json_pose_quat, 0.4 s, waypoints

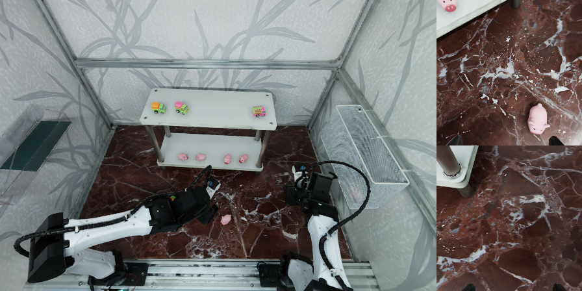R 278 -345 139, 69 6 -72, 8 -100 0, 53. L 211 -26 160, 54 -48 -69, -65 -76 2, 60. Camera -110 -52 894, 62 0 -78, 1 -100 0
{"right": {"position": [0.278, -0.345, 0.139], "rotation": [0.017, -0.927, -0.037, -0.372], "gripper": 0.053}, "left": {"position": [0.211, -0.026, 0.160], "rotation": [0.144, 0.864, -0.313, 0.366], "gripper": 0.060}}

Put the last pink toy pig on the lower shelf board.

{"left": {"position": [0.170, -0.051, 0.066], "rotation": [0.145, 0.847, -0.402, 0.315]}}
